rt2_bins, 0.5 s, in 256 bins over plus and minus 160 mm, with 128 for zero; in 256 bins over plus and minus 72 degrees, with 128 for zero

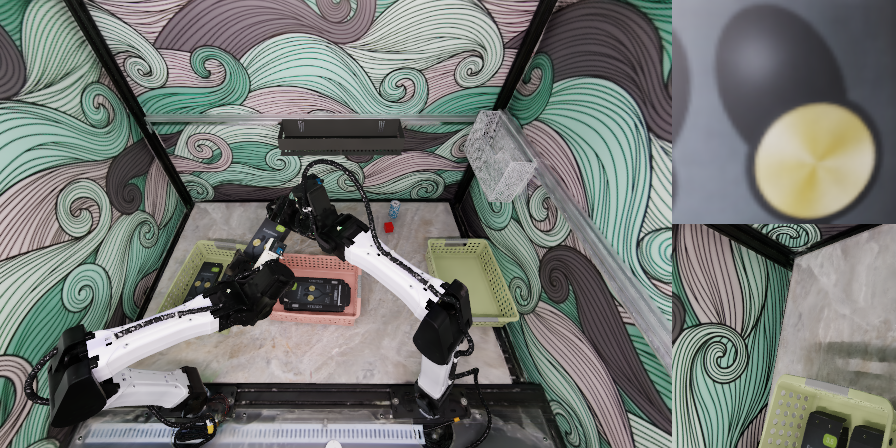R 376 84 337, 63 66 -41, 17 -63 -76, 65. L 292 161 239, 89 31 -33, -1 -73 -69, 86. Camera -133 -66 883, 65 1 -76, 0 -100 -1

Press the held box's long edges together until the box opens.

0 128 128 127 128 127 128 95 128 132 132 135 121 134 39
